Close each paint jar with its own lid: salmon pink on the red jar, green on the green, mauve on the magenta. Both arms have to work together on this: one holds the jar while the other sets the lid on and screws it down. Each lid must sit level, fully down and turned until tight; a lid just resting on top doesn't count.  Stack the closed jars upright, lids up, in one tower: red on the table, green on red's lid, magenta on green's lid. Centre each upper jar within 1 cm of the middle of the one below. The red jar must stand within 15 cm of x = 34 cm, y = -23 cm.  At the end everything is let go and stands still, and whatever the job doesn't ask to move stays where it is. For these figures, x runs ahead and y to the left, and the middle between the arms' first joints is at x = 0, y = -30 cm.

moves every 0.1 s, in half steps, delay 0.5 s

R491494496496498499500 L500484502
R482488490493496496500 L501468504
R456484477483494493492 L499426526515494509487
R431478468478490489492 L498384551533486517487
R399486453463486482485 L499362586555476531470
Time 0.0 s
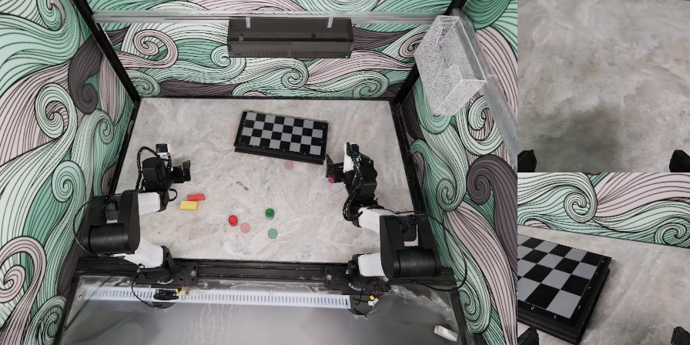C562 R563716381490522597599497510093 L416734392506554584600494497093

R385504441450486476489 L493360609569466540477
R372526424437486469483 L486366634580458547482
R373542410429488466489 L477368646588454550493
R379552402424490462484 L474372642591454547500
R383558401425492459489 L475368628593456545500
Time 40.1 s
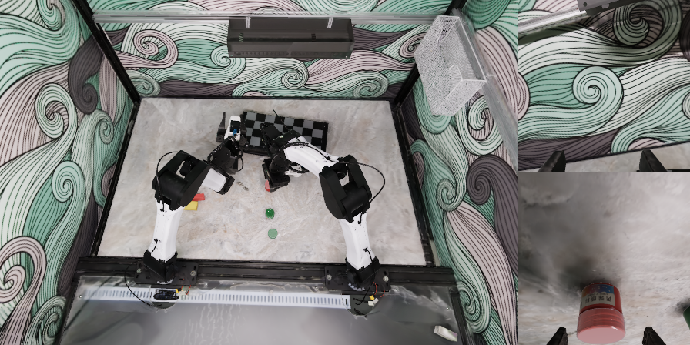C562 R501738367478597488530495405052 L471697420504475597596527503051

R524526482522456482500
R513504515520476494500
R504492521516488499500
R500482518514494501500
R501482515512498500500
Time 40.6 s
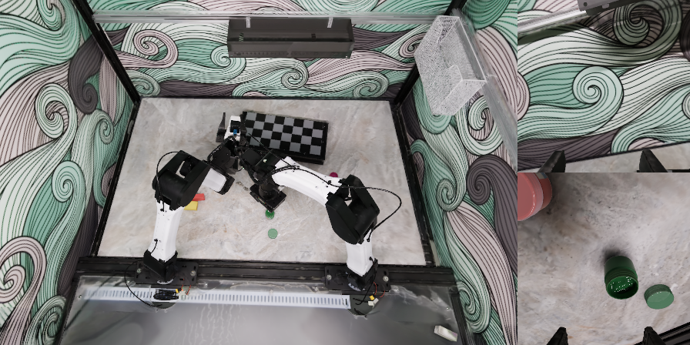C562 R498731339498600492573496432052 L471697420504475597596527503051

R502482513510498502500
R502482511510498502500
R500482508508500502500
R501484506506500501500
R502490502
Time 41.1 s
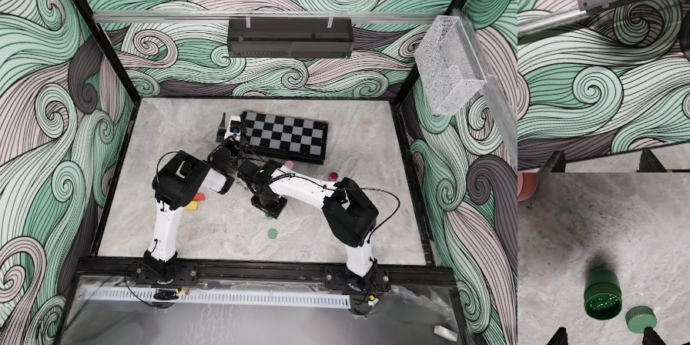C562 R500735338504600497581495442052 L471697420504475597596527503051

R500494500
hold
hold
hold
R500506500
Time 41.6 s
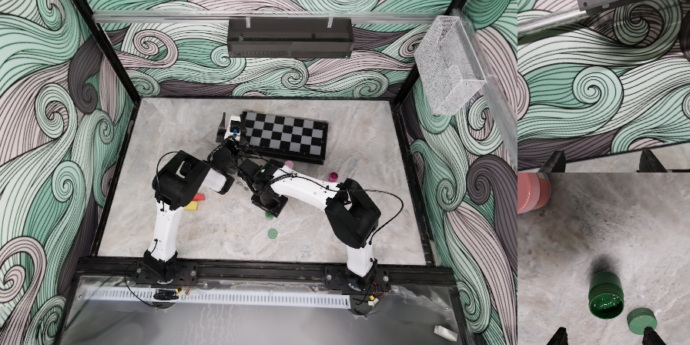C562 R500733339504600501582497443052 L471697420504475597596527503051

R502514500
R502534500
R502556500
R500560502
R497558504
R495548507500500502494
R497544504498500500494
R498536502
R500532500
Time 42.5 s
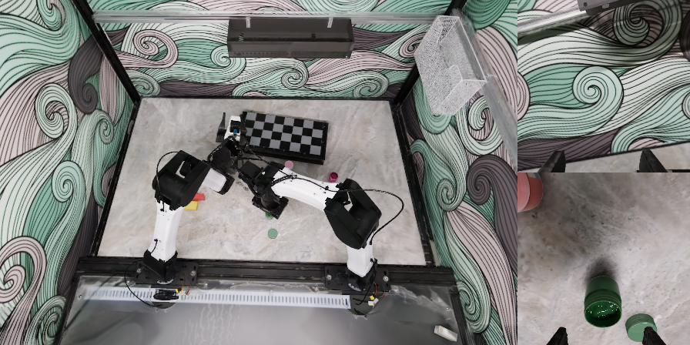C562 R501736338504600501582497443052 L471697420504475597596527503051

R502530498
R504530499495500495500
R505530497495500495500
R505530497495500495500
R505524497
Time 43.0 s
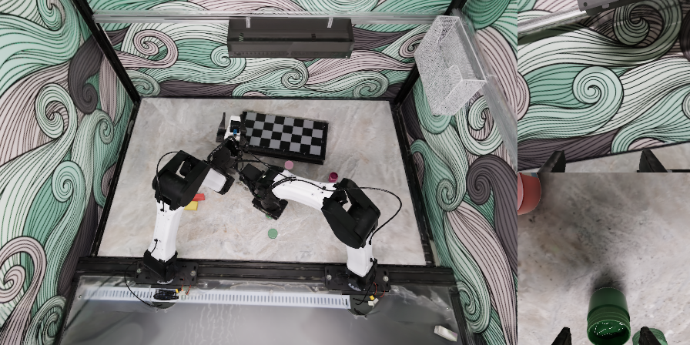C562 R500739339502600503582500443047 L471697420504475597596527503051

R502514498
R500504500
hold
hold
hold
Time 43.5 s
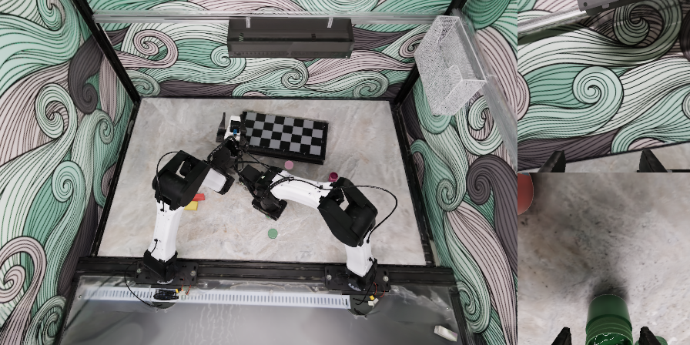C562 R500742339503600502582498443047 L471697420504475597596527503051

R500500500500500500460
R502500500500500500460
R502500500500500500469
R500500500500500500469
R500500500500500500469
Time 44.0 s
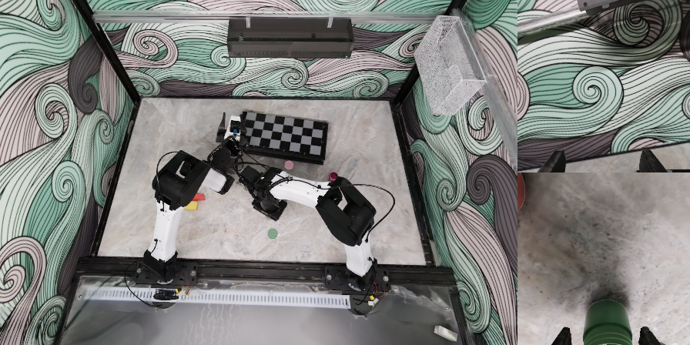C562 R500743339504600501582498443047 L471697420504475597596527503051

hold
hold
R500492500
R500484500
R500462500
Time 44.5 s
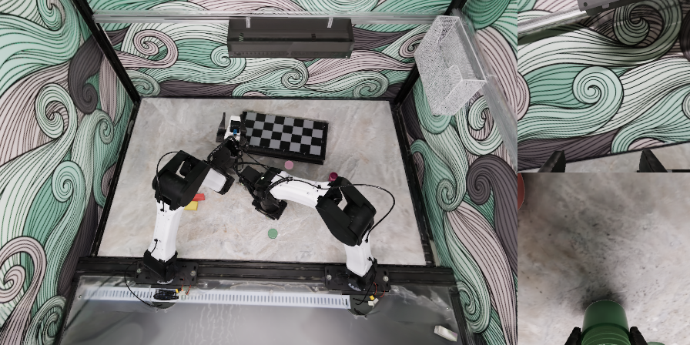C562 R500743339504600501582498443032 L471697420504475597596527503051

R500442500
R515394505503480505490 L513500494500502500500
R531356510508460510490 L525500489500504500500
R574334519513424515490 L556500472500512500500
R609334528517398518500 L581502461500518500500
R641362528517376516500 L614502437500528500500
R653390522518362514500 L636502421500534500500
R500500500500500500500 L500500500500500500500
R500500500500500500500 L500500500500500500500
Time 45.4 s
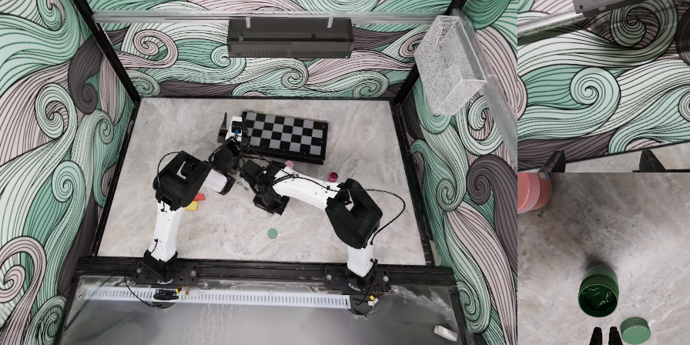C562 R503732340502600503588499453002 L474697419506475597596527501051

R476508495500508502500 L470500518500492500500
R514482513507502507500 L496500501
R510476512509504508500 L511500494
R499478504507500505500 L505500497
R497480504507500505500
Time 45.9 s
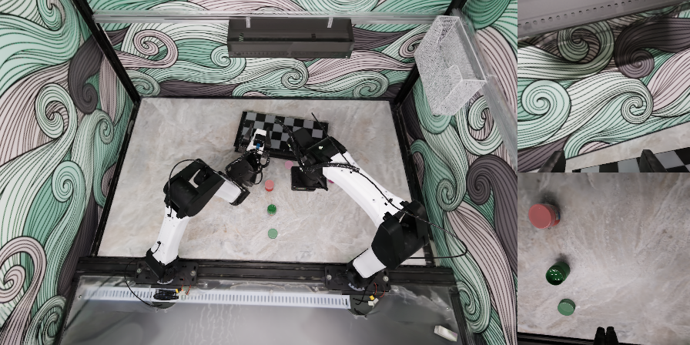C562 R523712345493599510600508494000 L494697408522475594595527485051

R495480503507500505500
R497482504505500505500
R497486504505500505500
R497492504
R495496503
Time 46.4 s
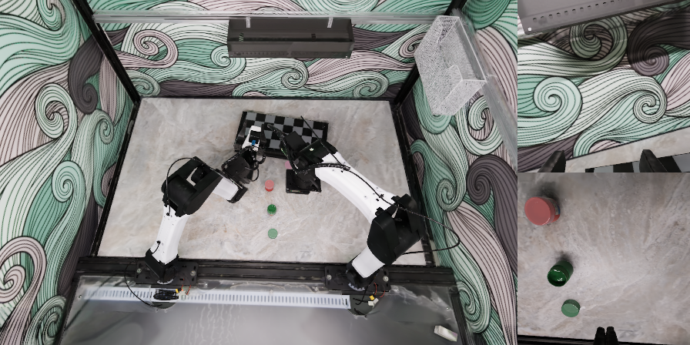C562 R523714345494599508599507492000 L491697410519475595596527488051

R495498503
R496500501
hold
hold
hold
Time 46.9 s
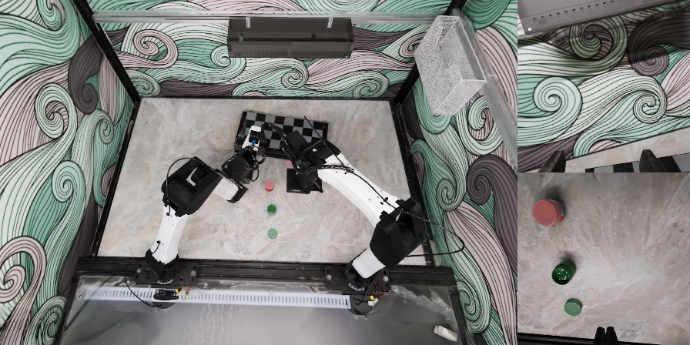C562 R523711345492599511599509492000 L491697410519475595596527488051

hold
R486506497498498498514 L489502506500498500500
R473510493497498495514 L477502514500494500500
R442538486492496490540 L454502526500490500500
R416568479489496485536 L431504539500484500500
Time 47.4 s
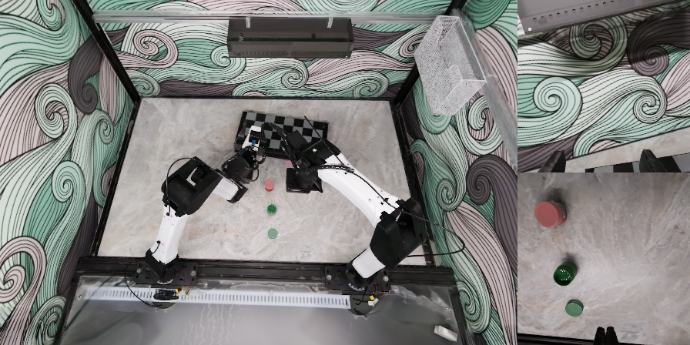C562 R523711346491599512599510492000 L491697410519475595596527488051

R411600478485496481524 L416504544500480500500
R416610481486500479507 L414504542498480502500
R444588495493502484500 L433504531498486502500
R465566503498504489500 L449504522498490502500
R488536508502506492500 L473504513
R499522506502504492500 L489504504
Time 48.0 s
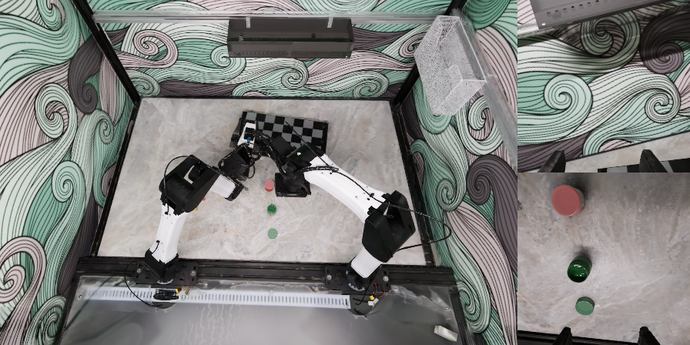C562 R513717342494600507600506497048 L484697414513475596596527494051

R504518503502504492500 L498504502
R504516501500502492500 L498504500
R504516499500502492500 L498506502
R504516499500502492500 L500506502
R504512499500502492500 L498508502
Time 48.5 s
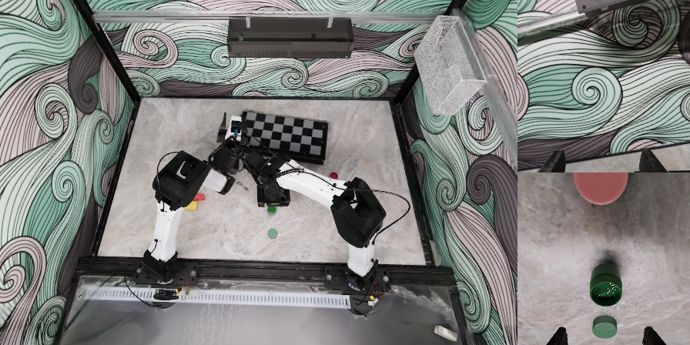C562 R503730340500600501600500499052 L472697420504475597596527503051

R504508499 L498506502
L496504499
hold
hold
hold
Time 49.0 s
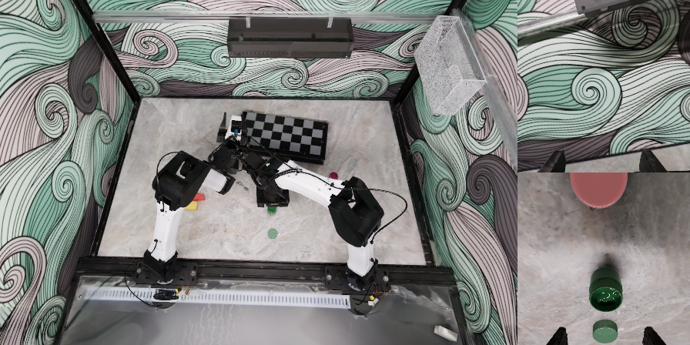C562 R503732341501600501600499498052 L472696420505475597596527502051

hold
R500508500
R500516500
R500536500
R500556498
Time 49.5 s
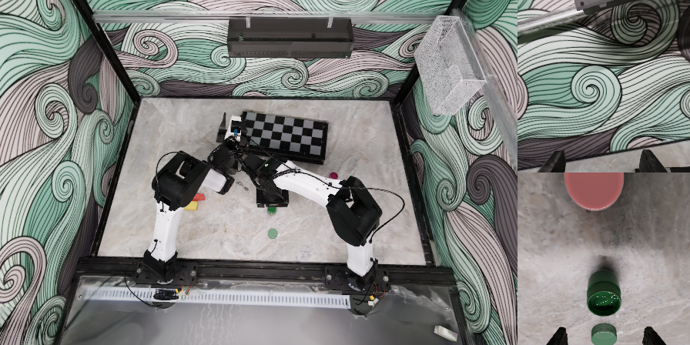C562 R503732341503600502600497497052 L472697420505476597596528502051

R505564497498498500496
R505560497
R502540498500500502495
R500526500
R500516498
R505514495
R508514491
R510514490
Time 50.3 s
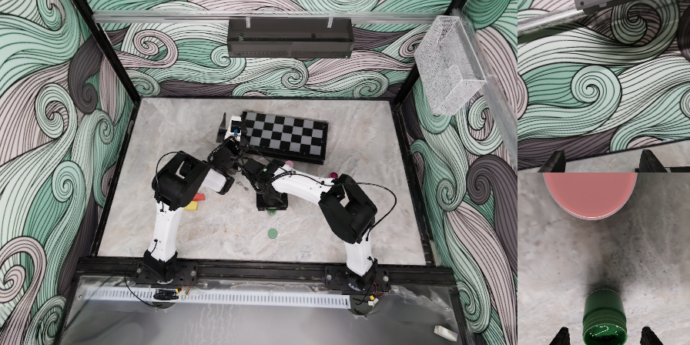C562 R503741341504600502600496497048 L472697420505476597596528502051

R510514490
R508510491
R505506497
hold
hold
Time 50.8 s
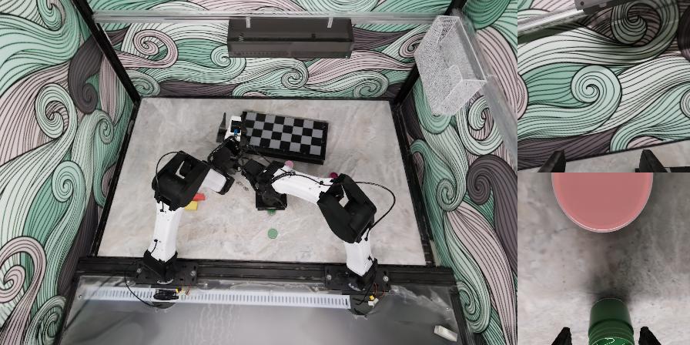C562 R502742342502600503600498497047 L472697420505476597596528502051

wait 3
R498500498498498500460
R498500498498498500460
R498500500500498500469
R498500502500500500469
R498500502500500500469
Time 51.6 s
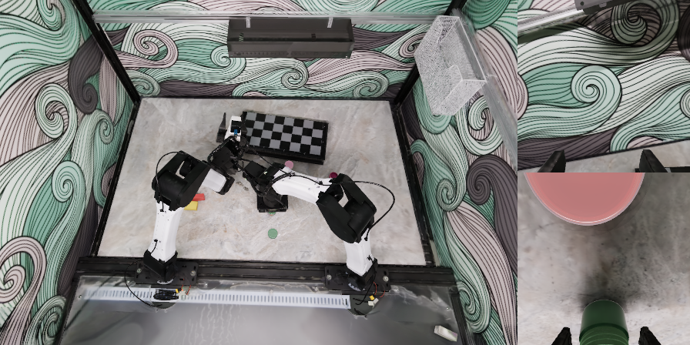C562 R503743341503600502600497497047 L472697420505476597596528502051

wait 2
R498488502
R498476502
R502442502502498500490
R505406503
R535366507505476507490 L513500494502502498500
R567334509509454516490 L527500489502504498500
R615330515512436521490 L558500473500512500500
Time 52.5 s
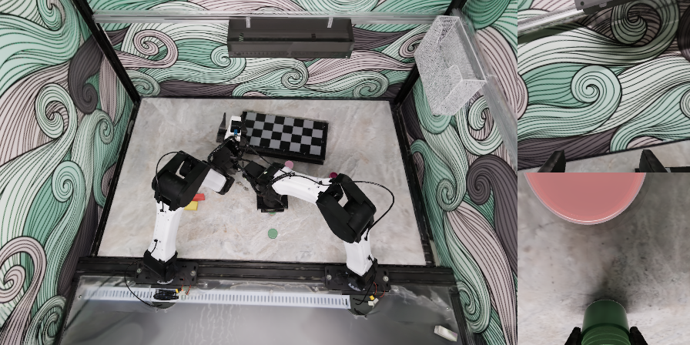C562 R503743341503600502600497497032 L472697420505476597596528502051

R641342518514424523490 L587504460500520500500
R656374515514414521490 L627506436500530500500
R660402505513406519490 L647506419500534500500
R647426499511406516490 L657506399500538502500
R631438496511408518490 L657506388498540502500
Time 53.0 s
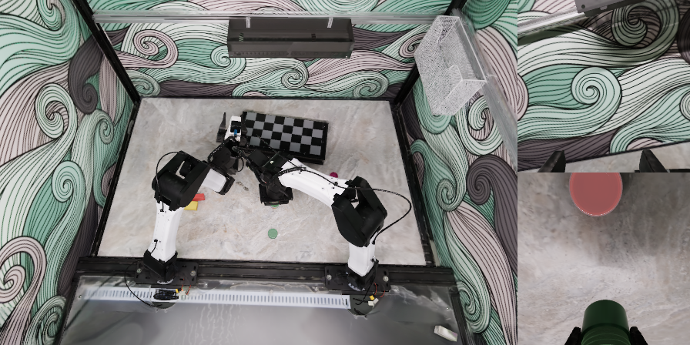C562 R508727343498600503600502509032 L472697419505475597596527502051

R587448493511422518490 L649508379498540502500
R555454491511436516490 L641508373498538502500
R517468485507454514490 L631508363500538502500
R497476483504470511490 L624508357500538502500
R491482486502482509490 L611508353500538502500
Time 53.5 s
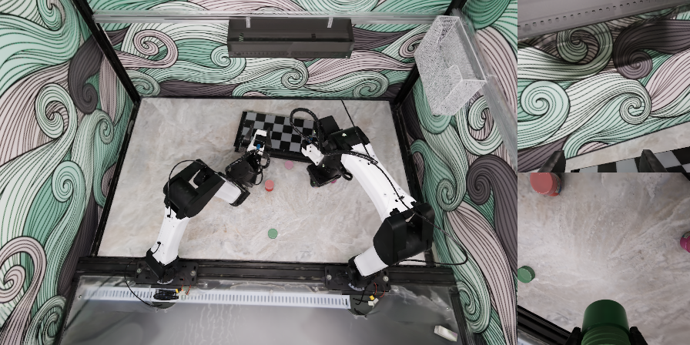C562 R539707349485599508590510543032 L496696406524475594595527483051

R492484490503492507490 L601508353500536502500
R493484493503496507490 L581508369500532502500
R493484495501498506490 L565508387500526502500
R495486495 L542508421500518502500
R499488496 L529508447500512502500
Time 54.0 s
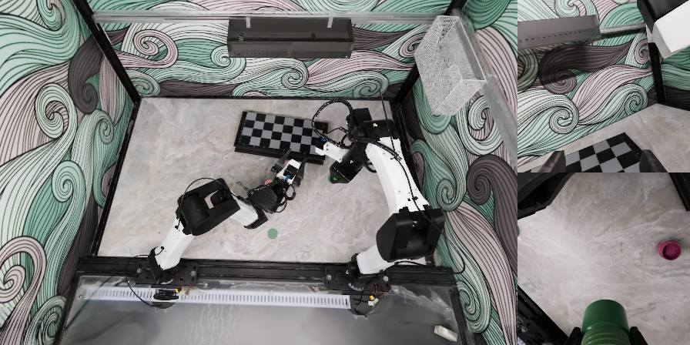C562 R554702349476597505569514571032 L530696375553475581584527453051

R499494496 L515508474500506502500
R501496496 L509508485
R500496498 L505508493
R500496500 L505508493
L505508493
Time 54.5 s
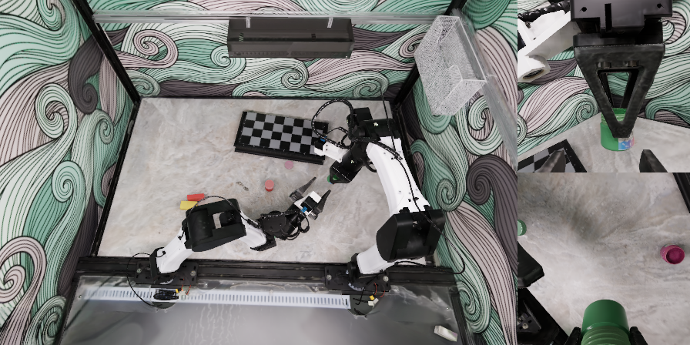C562 R553700349473596504566515573032 L545696350569475568572527437051

L505508493
L505508493
L505506495
L504506499
L502506500
L502506502
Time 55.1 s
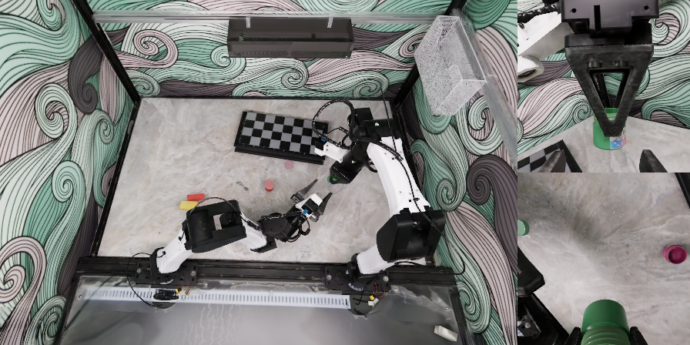C562 R553700348473596504566516573032 L546696348570475567572527436051

L502506502
L502506502
L502506502
L502506502
L502506502
L502506502
L502506500
L507506505
L510508510
L518510520500500498500
L527512528
L529514536
L527512538
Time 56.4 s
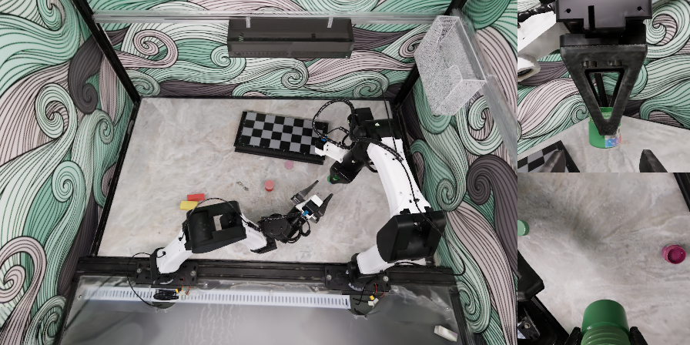C562 R553700348473596504566516573032 L547696347570475567571527435051

L524510533500502500496
L523510527
L519510518
L514508513
L507506507
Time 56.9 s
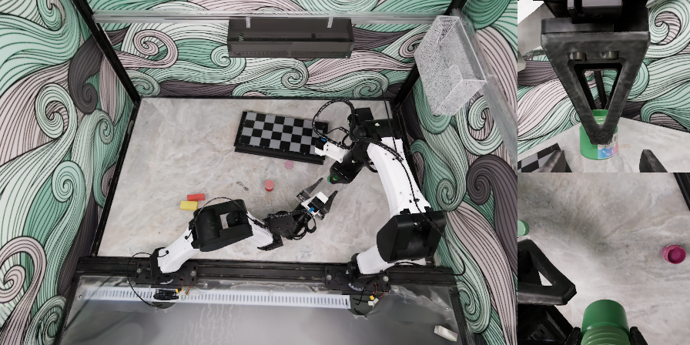C562 R553700348473596504566516573032 L551698351569474567572526436051

L503504507
L501506506
L501506506
L501504504
L501504504
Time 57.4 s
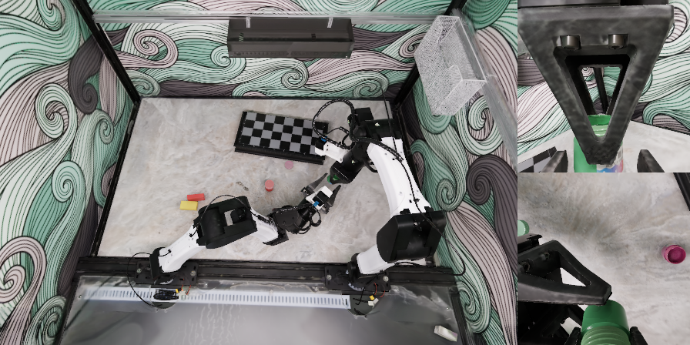C562 R553700348473596504566516573032 L555699355569473567572526436048

hold
hold
hold
hold
hold
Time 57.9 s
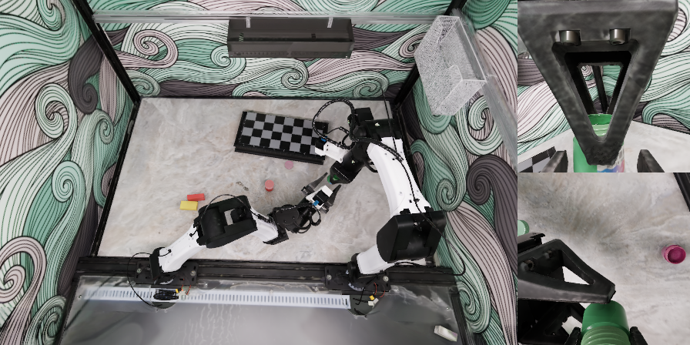C562 R553700348473596504566516573032 L555699356569474567572526436048

L500500500500500498460
L500500500500500500460
L500500498500500500469
L500500498500500500469
L500500498500500500469
